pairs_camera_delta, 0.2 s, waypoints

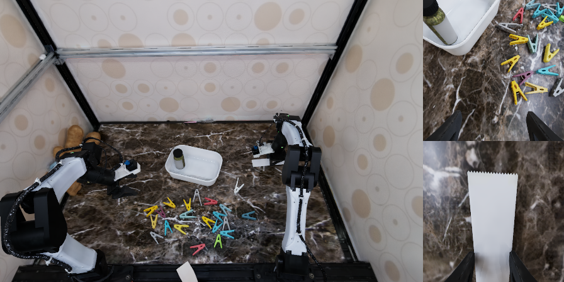R 278 91 1032, -13 67 73, -11 -74 66, 41. L -300 168 846, 65 37 67, 24 73 -64, 72. Camera 883, 0 -64 -77

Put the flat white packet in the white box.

R: position x=-19 y=-40 z=-48 rotation rx=+1.7 ry=+5.1 rz=+6.2 grip=-3 | L: position x=+26 y=+17 z=-6 rotation rx=+0.9 ry=-4.5 rz=+0.1 grip=-6
